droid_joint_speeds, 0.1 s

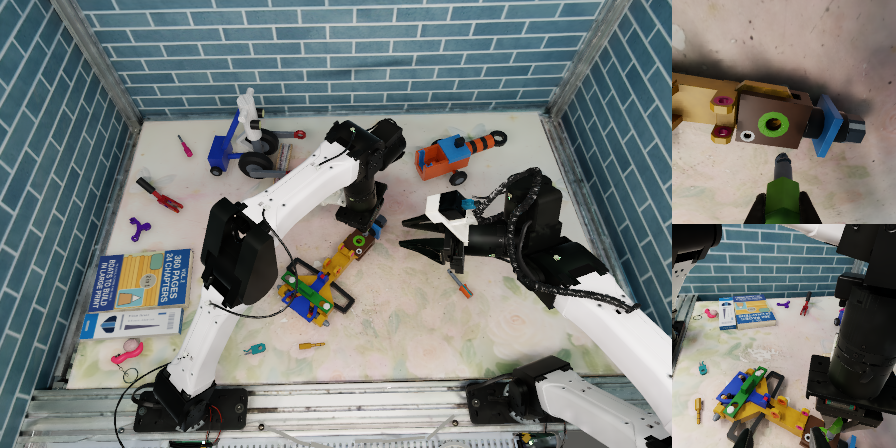R joints 18 58 41 -9 -55 -28, 226 -85 249, 23 94 -26, 97 -22 10, 32. L joints -43 133 128 -80 5 -106, 331 -27 106, 0 -12 -99, 89 -46 5, 19. Camera -100 31 833, 51 0 -86, -2 -100 -1

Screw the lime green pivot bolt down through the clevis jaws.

[0.01, 0.00, 0.01, -0.01, 0.01, -0.02, 0.65, -0.05, 0.12, 0.10, -0.03, -0.15, -0.10, 0.94]
